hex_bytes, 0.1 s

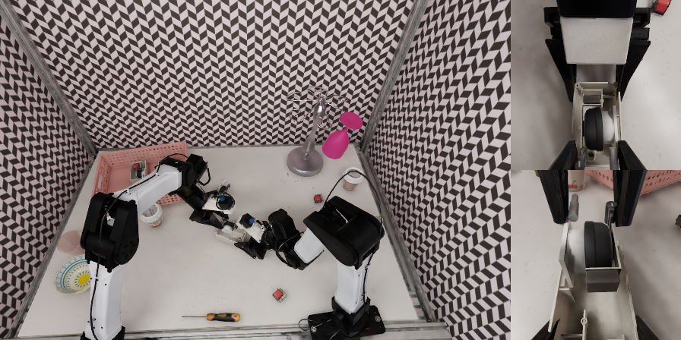R -44 844 432, -82 46 34, 37 -1 93, 56. L -103 782 455, 62 75 -23, -36 1 -93, 31. Camera 874, 0 76 65, 100 0 0

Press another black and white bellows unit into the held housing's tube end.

800800800800800800D738047FF802800800800FFF
